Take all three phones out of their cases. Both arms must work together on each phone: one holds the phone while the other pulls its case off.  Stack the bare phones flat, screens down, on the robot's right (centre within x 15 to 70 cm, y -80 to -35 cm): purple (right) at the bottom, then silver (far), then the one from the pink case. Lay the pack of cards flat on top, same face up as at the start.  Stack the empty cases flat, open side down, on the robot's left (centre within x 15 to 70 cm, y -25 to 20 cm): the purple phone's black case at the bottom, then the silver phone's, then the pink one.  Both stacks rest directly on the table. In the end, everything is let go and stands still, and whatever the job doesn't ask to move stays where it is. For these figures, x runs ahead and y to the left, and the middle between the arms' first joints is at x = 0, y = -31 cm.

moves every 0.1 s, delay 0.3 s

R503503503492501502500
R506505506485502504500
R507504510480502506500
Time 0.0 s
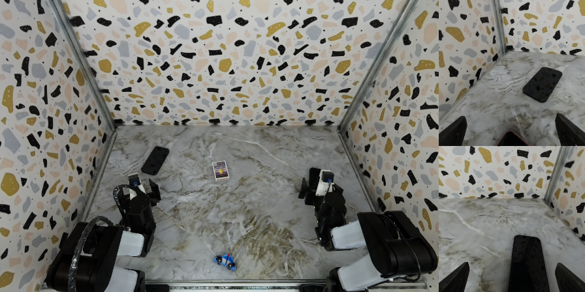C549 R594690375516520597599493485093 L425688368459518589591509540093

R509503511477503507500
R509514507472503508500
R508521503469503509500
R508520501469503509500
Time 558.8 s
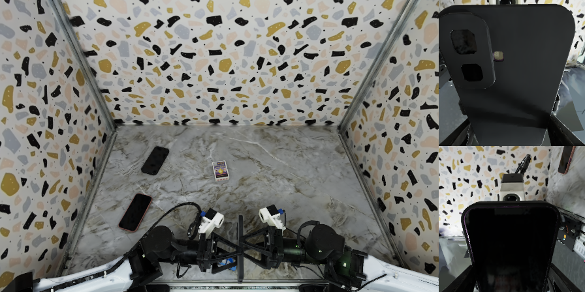C549 R514653303401503511503600499079 L515654295599494490494400500074

hold
hold
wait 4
R499501500
R498501500
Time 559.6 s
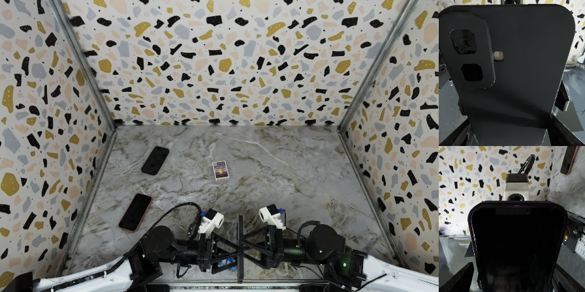C549 R513653303401502511502600499084 L515654295599494491494400500074

hold
hold
hold
hold
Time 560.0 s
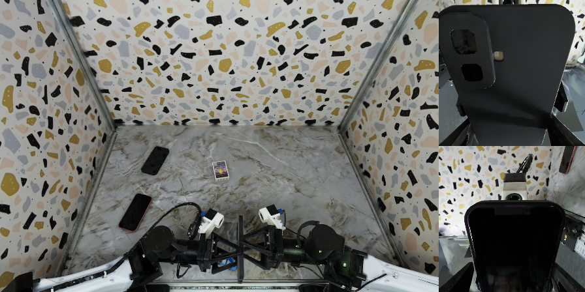C549 R513653302401503511503600498084 L515654295599494491494400500074

R500499501501500500472
R500500501501500500472
R500498500501500501482
R500498500501500501482
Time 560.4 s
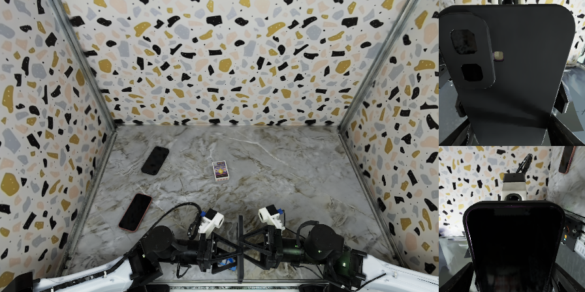C549 R513654302401504511504600498079 L515654295599494490494400500074

R500498500501500501482
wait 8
L500500500500500500514
L500500500500500500512
L500500500500500500509
R500498500
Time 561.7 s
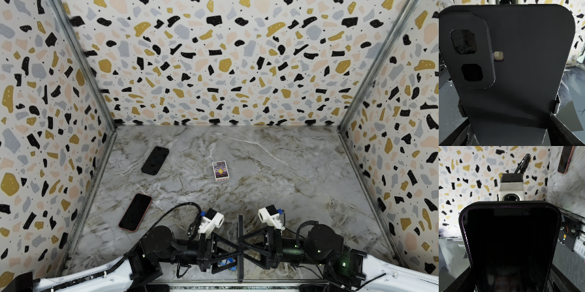C549 R513654302401504511504600498074 L515654295599494490494400500075

R500498500
R500498500
R500498500
hold
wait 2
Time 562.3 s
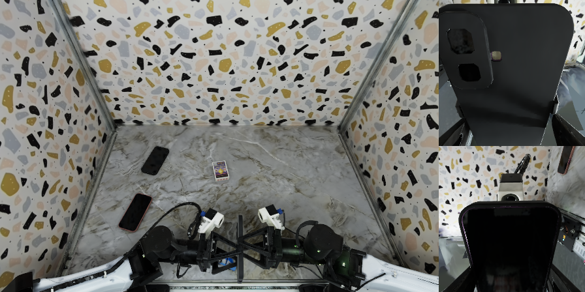C549 R513654303401504511504600499074 L515654295599493490493400500085

hold
hold
hold
L497501500
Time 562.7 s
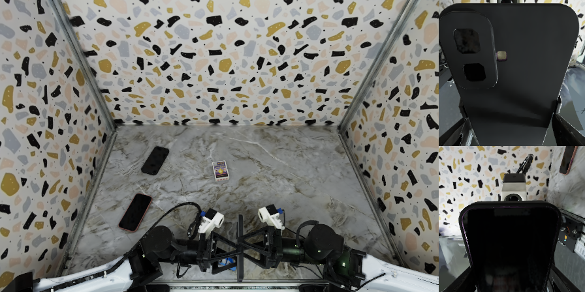C549 R513653303401503511503600499074 L514654295599493490493400500085

L495502501
L493502501
L492506501
L491509501498500503500
R501503500 L491510501498500503500
R501504500 L494511501498500503500
R500505500 L497512500497500503500
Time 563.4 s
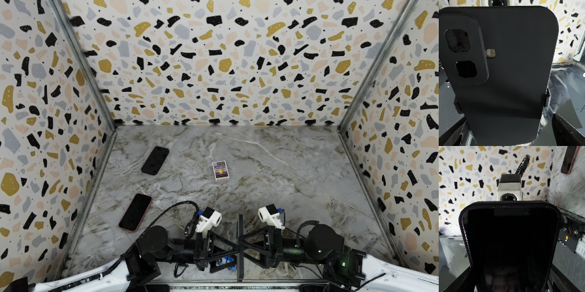C549 R513652303401502511502600499074 L513652296599491491491400498085

R500505500 L499514500497501504500
R501504500 L499515500497501504500
R500503500 L499515500497500504500
R500502500 L499514500497500504500
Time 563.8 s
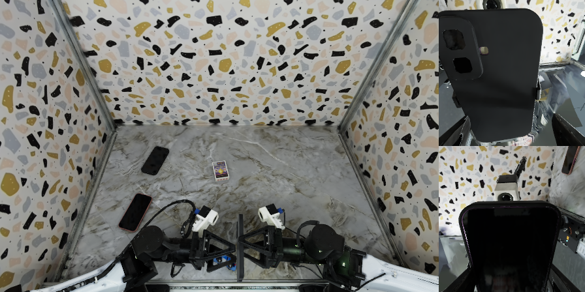C549 R513652303401502511502600499074 L511650296599490491489401497085

L500515501497500504500
L500513501497500504500
L500508501
L499503500
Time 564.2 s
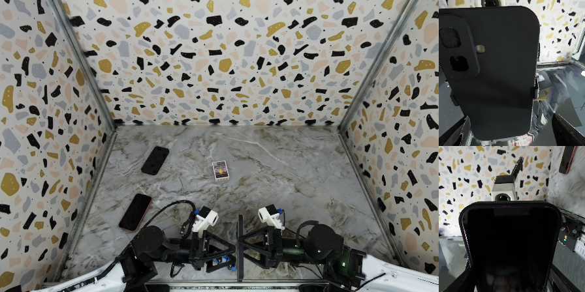C549 R513653303401503511503600498074 L511651295599491491491400498085

hold
hold
hold
hold
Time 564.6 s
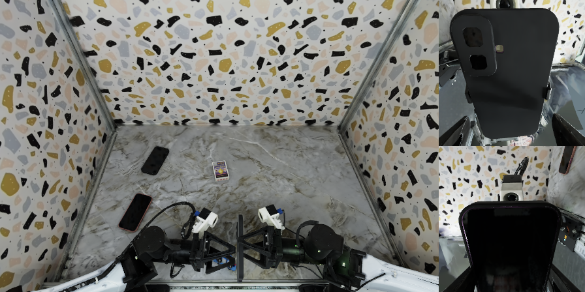C549 R513653303401503511503600498074 L510654296599493491493400500085

hold
L501500505500500499460
L501500509499500499460
L501498511500500498464
L501496506501501498483
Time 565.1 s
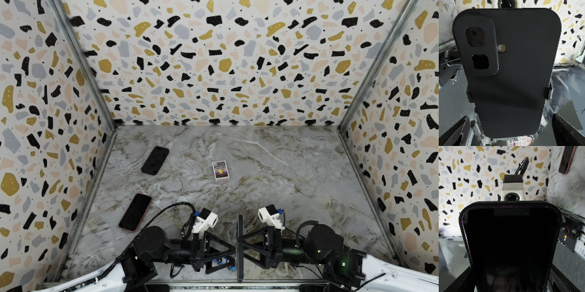C549 R513653303401504511503600498074 L510654296599494491494400500076

L501494503502502497491
L501493503502502496500
L501493507502502497500
L501494508502501497500
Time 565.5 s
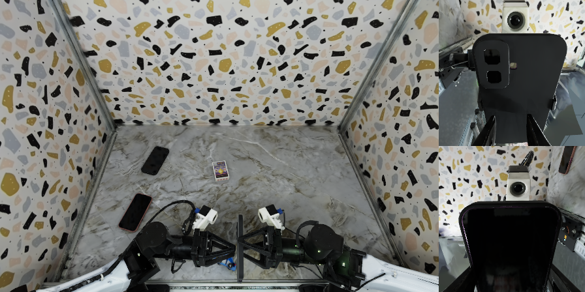C549 R513653303401504511503600498074 L511656299600495492495400502030

L501492504502502497500
L501490500503502496500
L501489499503502496500
L501489499503501496500
